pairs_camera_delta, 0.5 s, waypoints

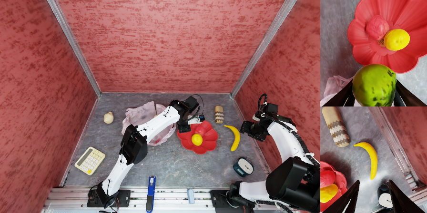R 490 152 725, 15 39 91, 86 40 -31, 59. L 145 119 775, 25 46 85, 11 86 -49, 65. Camera 798, 1 -63 -77

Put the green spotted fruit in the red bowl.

R: position x=+0 y=+0 z=+0 rotation rx=+0.0 ry=+0.1 rz=+0.0 grip=+1 | L: position x=+30 y=+31 z=+45 rotation rx=+3.3 ry=+5.8 rz=+7.3 grip=-5
